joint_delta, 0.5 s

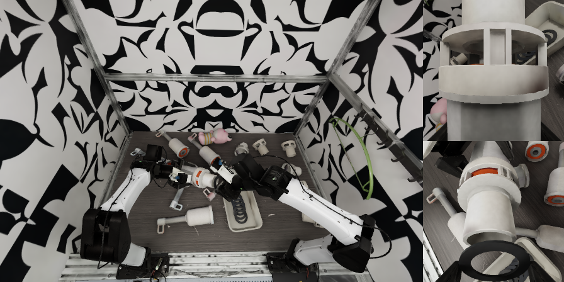R joints 50 82 83 -54 -4 -4, 234 -11 257, 35 51 -79, 82 -57 -1, 64. L joints -7 87 65 -39 60 101, 311 118 203, 12 -88 -45, -77 20 -60, 71. Camera -91 66 900, 65 -5 -76, -3 -100 4

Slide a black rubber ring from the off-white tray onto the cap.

R506503511514492491494 L500500500500500500486
